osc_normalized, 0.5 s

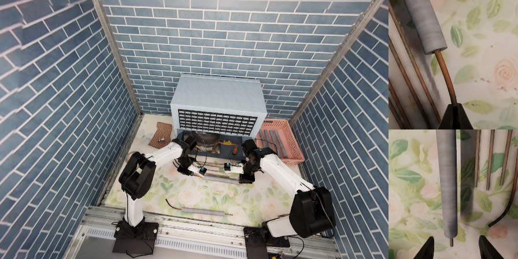R 251 -205 111, 1 16 -99, 99 -12 0, 51. L 276 60 70, -16 -29 -94, -89 45 1, 5. Camera -92 29 906, 64 3 -77, 4 -100 0

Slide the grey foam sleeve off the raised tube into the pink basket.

[-0.002, -0.002, -0.004, 0.010, -0.003, -0.002, -0.15, 0.000, 0.002, -0.001, -0.003, 0.000, -0.001, 1.00]
